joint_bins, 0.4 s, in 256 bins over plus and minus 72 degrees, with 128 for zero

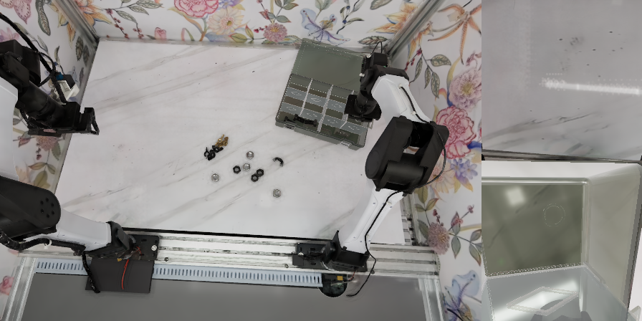R joints -8 128 102 -57 15 6, 445 -414 40, 6 -26 -96, -29 -93 24, 24. L joints 19 98 96 -89 0 14, 280 403 198, -1 0 -100, 10 -100 0, 95. Camera 30 -35 792, 31 1 -95, 5 -100 0

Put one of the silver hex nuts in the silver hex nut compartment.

128 128 128 128 128 128 105 128 128 128 128 128 128 255
